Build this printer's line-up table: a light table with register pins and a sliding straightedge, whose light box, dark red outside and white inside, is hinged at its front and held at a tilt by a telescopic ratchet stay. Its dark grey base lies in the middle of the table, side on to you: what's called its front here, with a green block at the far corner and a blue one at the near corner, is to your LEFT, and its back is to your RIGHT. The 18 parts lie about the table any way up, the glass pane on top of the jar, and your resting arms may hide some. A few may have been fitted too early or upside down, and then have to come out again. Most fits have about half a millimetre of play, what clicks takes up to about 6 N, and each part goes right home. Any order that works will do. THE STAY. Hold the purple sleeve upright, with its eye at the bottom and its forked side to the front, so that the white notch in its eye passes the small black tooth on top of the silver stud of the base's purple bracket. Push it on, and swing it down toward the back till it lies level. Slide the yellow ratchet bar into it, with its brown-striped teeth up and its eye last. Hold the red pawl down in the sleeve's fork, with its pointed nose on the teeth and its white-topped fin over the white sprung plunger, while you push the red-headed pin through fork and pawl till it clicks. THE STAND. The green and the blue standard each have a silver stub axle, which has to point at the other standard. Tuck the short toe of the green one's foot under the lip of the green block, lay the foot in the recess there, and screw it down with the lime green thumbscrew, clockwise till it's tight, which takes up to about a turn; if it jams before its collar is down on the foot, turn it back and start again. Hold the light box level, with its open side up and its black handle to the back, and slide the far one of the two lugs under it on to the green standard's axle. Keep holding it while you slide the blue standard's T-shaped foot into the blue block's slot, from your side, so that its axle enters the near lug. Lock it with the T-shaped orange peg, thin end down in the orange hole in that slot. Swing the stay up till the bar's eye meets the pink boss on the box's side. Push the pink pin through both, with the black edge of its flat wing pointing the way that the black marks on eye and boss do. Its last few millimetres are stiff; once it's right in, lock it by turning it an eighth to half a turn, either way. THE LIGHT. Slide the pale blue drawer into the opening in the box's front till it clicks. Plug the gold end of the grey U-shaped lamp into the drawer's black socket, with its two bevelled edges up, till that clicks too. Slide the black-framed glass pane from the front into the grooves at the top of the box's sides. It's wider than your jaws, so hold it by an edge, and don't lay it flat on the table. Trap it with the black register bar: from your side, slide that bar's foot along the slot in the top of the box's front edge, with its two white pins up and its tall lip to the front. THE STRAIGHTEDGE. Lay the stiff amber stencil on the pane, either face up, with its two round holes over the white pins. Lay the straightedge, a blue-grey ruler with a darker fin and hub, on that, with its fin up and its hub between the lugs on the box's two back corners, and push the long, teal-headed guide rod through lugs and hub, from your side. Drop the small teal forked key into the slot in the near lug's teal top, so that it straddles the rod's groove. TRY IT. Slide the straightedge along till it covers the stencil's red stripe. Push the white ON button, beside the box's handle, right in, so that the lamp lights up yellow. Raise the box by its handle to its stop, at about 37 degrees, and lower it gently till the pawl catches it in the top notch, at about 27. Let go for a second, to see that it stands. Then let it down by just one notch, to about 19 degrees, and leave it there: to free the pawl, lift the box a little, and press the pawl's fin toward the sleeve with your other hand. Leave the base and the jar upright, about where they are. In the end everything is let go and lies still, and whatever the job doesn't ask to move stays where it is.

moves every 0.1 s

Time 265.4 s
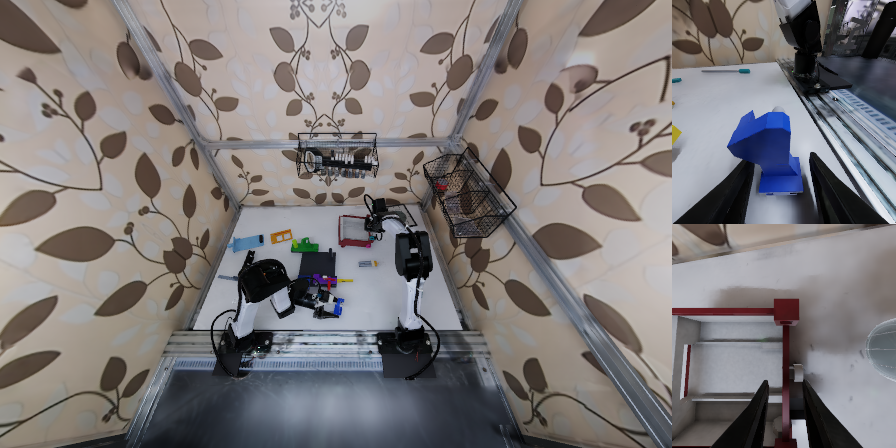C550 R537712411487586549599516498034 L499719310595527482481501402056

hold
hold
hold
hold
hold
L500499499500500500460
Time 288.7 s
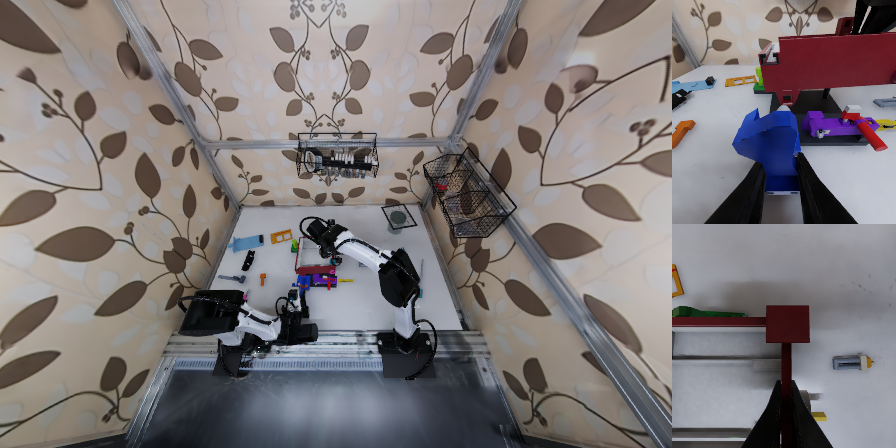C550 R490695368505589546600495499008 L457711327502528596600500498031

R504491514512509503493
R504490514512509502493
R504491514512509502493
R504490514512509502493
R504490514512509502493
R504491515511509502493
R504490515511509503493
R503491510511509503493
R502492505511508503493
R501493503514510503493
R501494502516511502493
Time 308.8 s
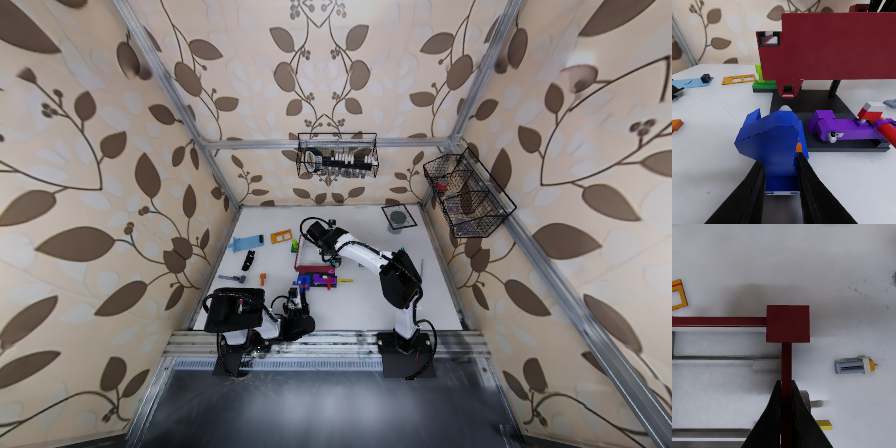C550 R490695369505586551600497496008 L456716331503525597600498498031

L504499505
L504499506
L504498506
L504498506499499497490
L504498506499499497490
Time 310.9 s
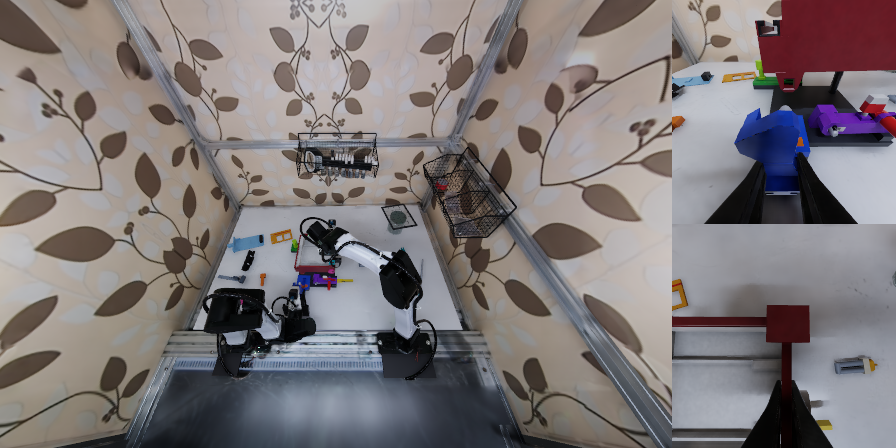C550 R490695369505586551600497496008 L456718330502526596600499498031

L505494499
L504494499
L502496499
hold
hold
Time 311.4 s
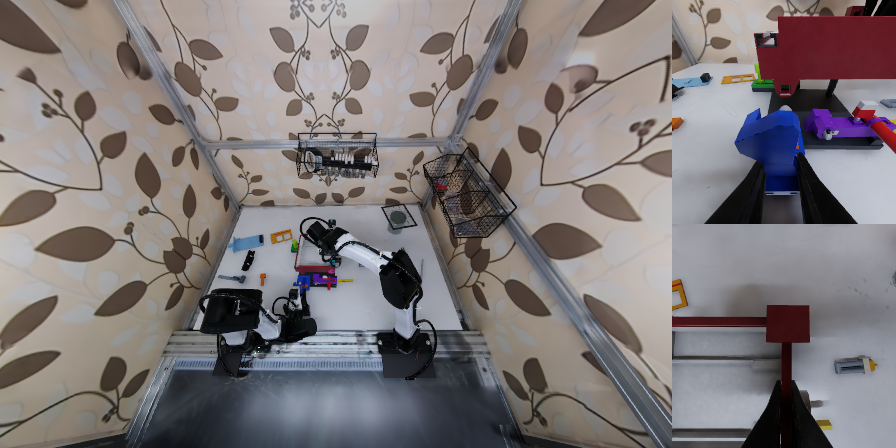C550 R490695369505586551600497496008 L457716330503525597600497498031

hold
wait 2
L501500502
L500501503
L500501504
L499501505
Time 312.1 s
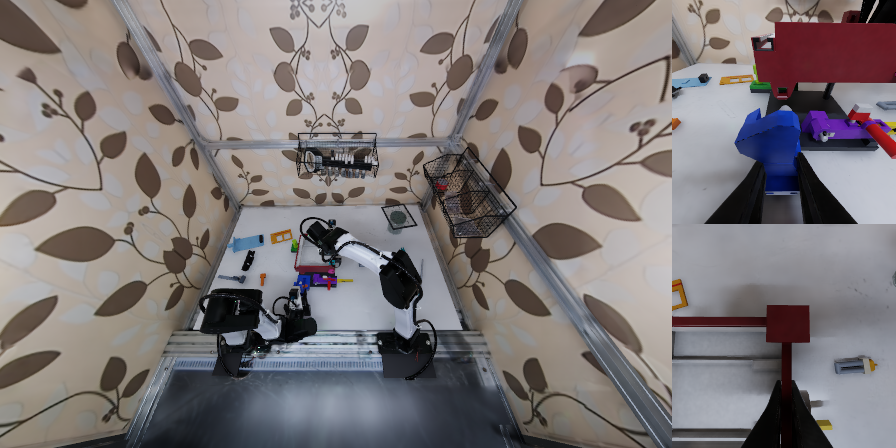C550 R490695369505586551600497496008 L458715330504524597600496497031

L498503506
L497505506
L497506506
L498506506
L498506506
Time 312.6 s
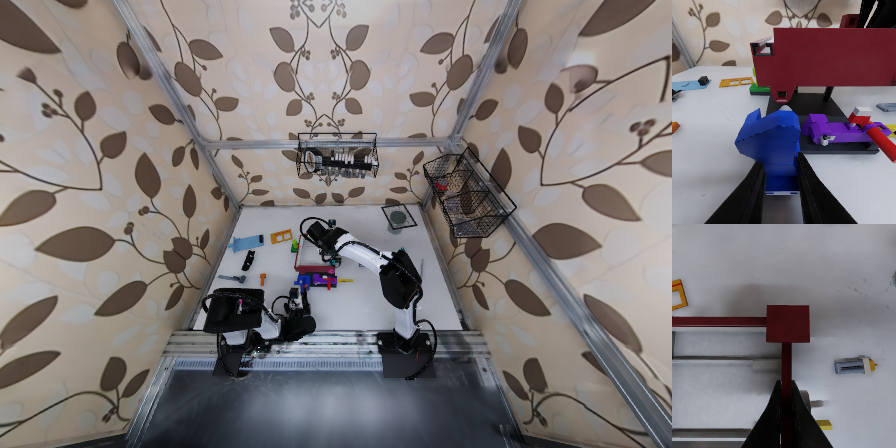C550 R490695369505586551600497496008 L458715331504523597600497497031

L498506506
L498506506
L498506506
L498505506497499499490
L497505506497499499490
L498505506497499499490
L498505506497499499490
L497505503497499499490
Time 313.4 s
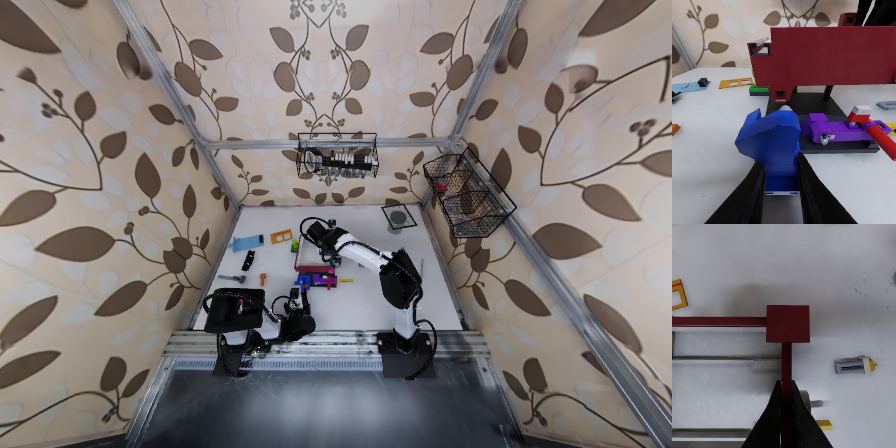C550 R490695369505586551600497496008 L458715331504523597600498496031

L497505501497499499490
L497505498
L498504496
L498504494
L498503492
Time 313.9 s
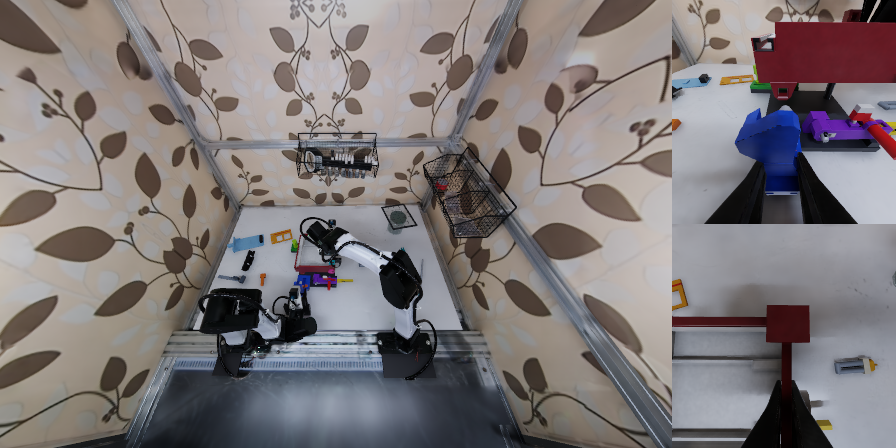C550 R490695369505586551600497496008 L458715330503525597600497497031

L497503496
L496503500
L495503503
L495503505
L496504504
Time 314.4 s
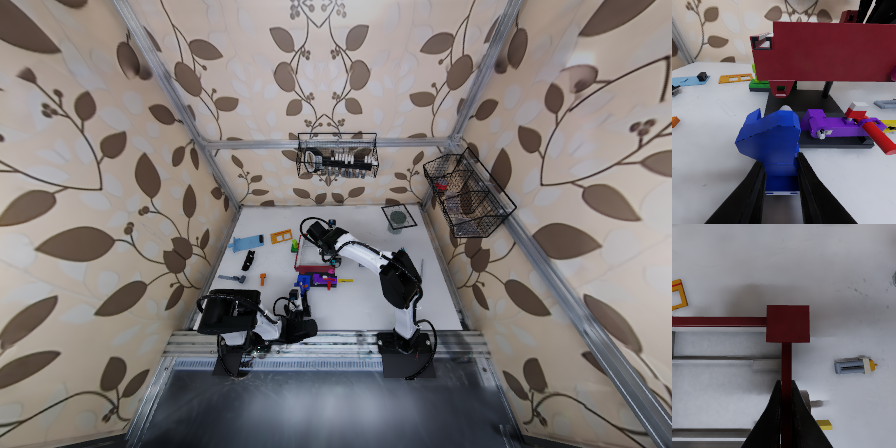C550 R490695369505586551600497496008 L458715330504525597600495497031

L495504503
L496505502
L496505502
L495505502
L495505502
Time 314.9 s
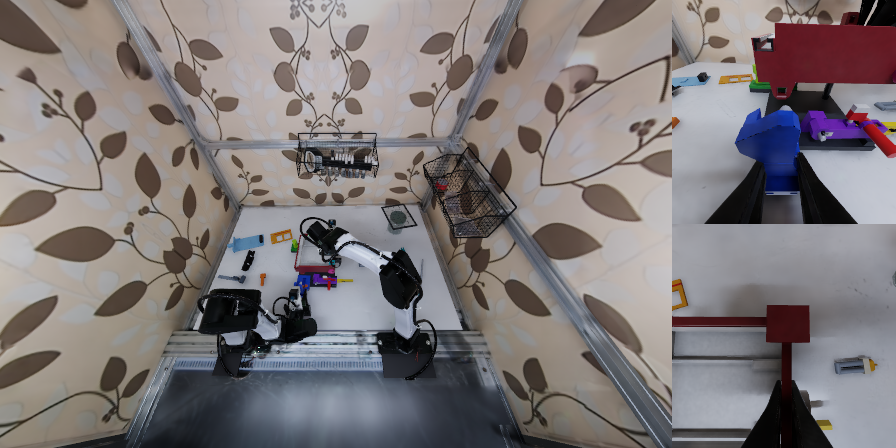C550 R490695369505586551600497496008 L458715330504525597600495497031

L496505501
L498504500
L500502500
hold
hold
hold
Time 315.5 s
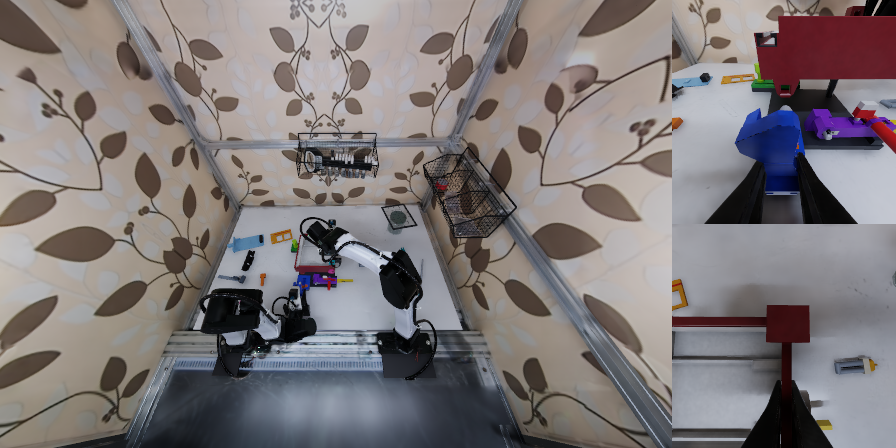C550 R490695369505586551600497496008 L457716330503525597600497498031

hold
L500501500
L499501501
L499501502
L499501502
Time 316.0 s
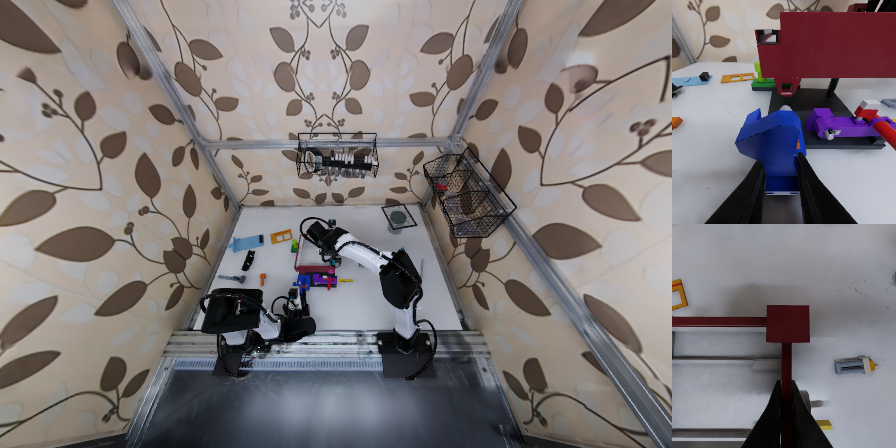C550 R490695369505586551600497496008 L456717331503526597600497498031

hold
hold
hold
hold
hold
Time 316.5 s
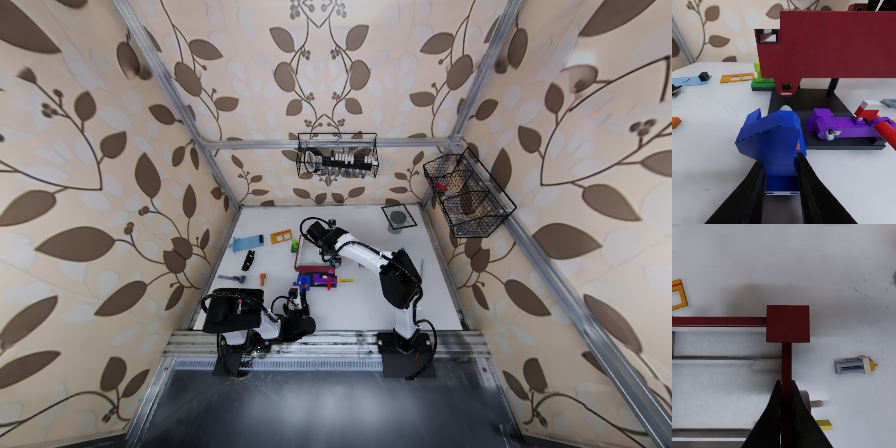C550 R490695369505586551600497496008 L457717331503526597600497497031

hold
L501500501
L501499501
hold
hold
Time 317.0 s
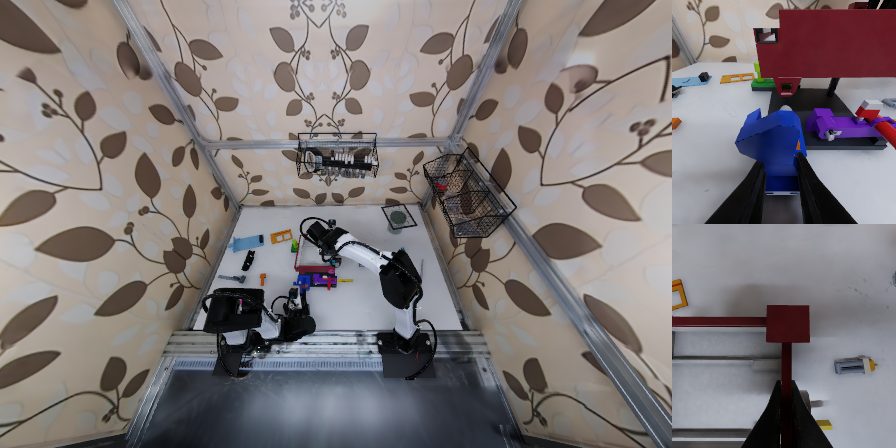C550 R490695369505586551600497496008 L457717331503526597600497497031

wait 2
L502499501
L502498501
L502498501
L502498500
L502498500
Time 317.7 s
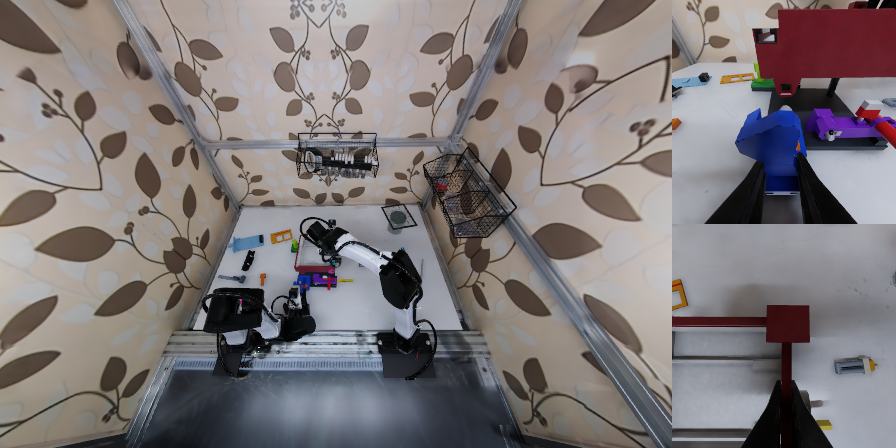C550 R490695369505586551600497496008 L457717331503526597600498497031

L502498500
L502498500
L501498500
hold
hold
hold
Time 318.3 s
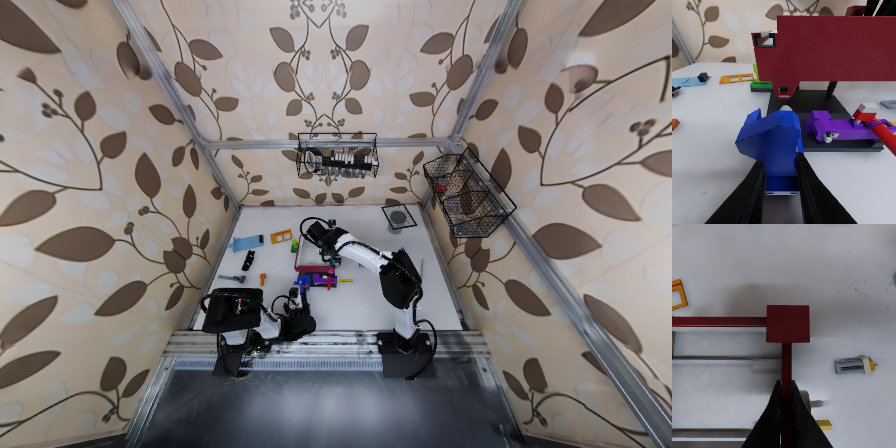C550 R490695369505586551600497496008 L457716331503526597600497497031

hold
hold
hold
L500501501
hold
hold
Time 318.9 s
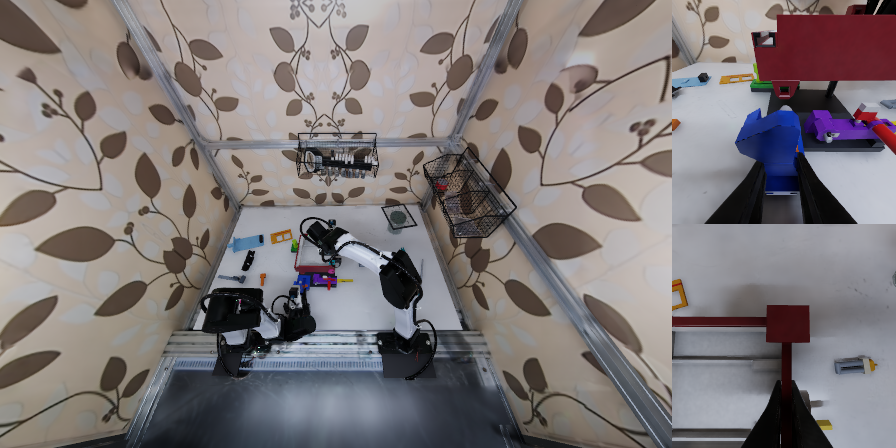C550 R490695369505586551600497496008 L457716331503526597600497497031

L500501502
L500502502
L499502502
L499502502
L499502502
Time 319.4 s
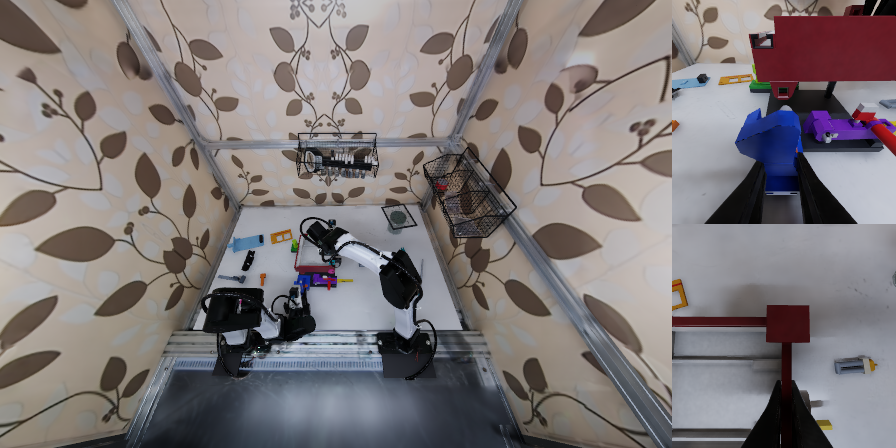C550 R490695369505586551600497496008 L457716331504526597600497497031

L499502502
L499502502
L499502502
L499502502
L499502502
L499502502
L499502502
L499503501
L499503501
L498503501
L498503501
L498503501
L498504501
L498503501
L498503501
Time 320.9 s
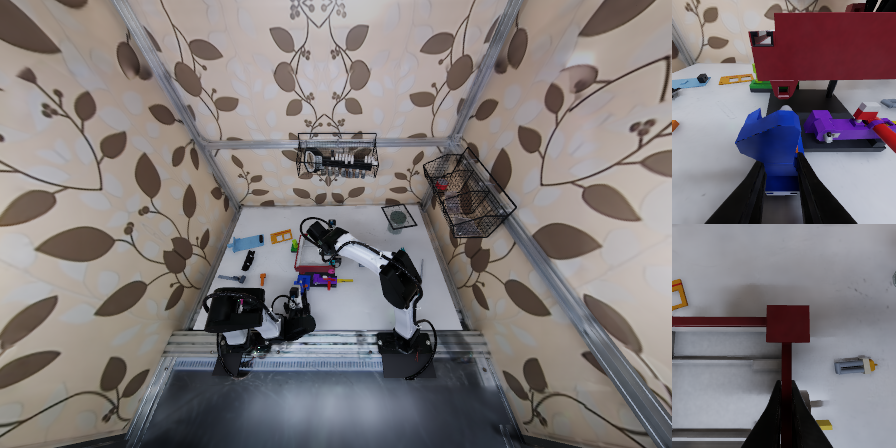C550 R490695369505586551600497496008 L457716332504526597600498497031

L499502500
L498502500
L499502500
hold
hold
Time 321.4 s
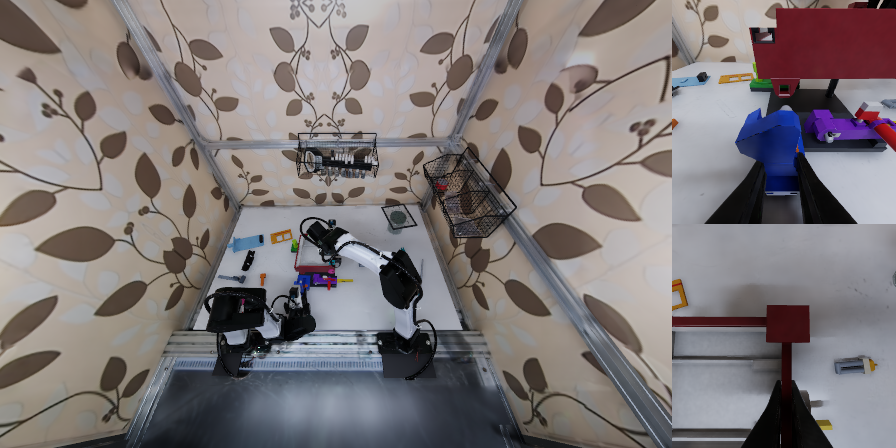C550 R490695369505586551600497496008 L457717332503526597600497497031

hold
hold
L499500501
L499500503
L500500504
L501499504
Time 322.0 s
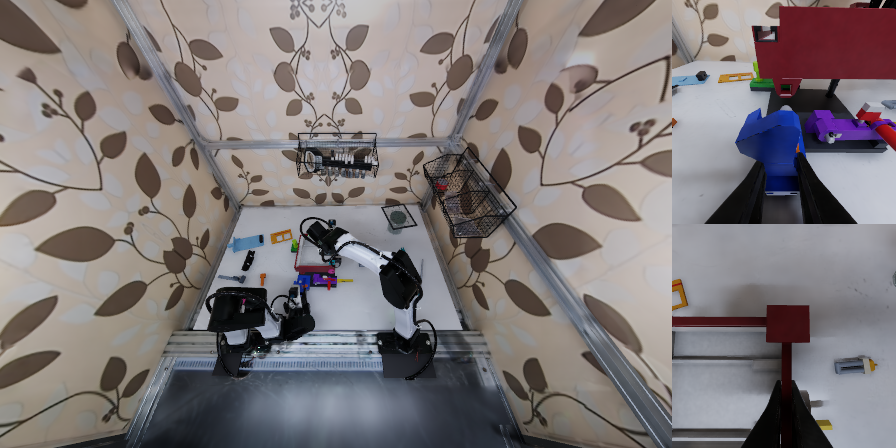C550 R490695369505586551600497496008 L457717332504526597600496497031

L501499506
L500500500
hold
L500500499
hold
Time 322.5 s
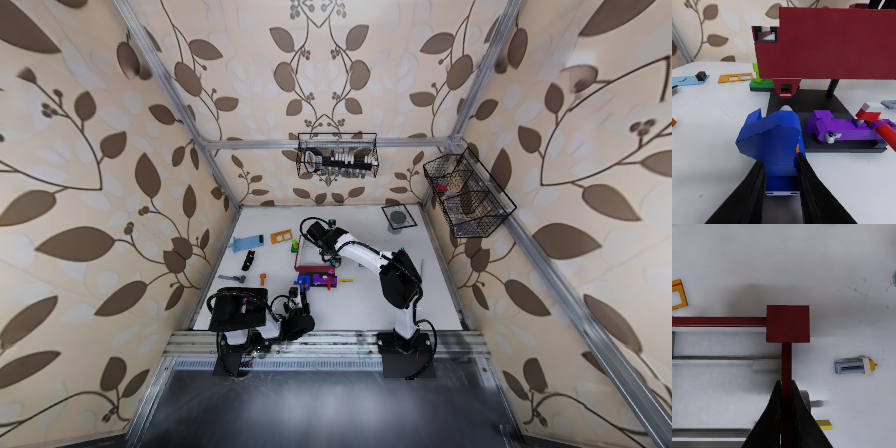C550 R490695369505586551600497496008 L457717332504525597600496497031

hold
hold
hold
hold
hold
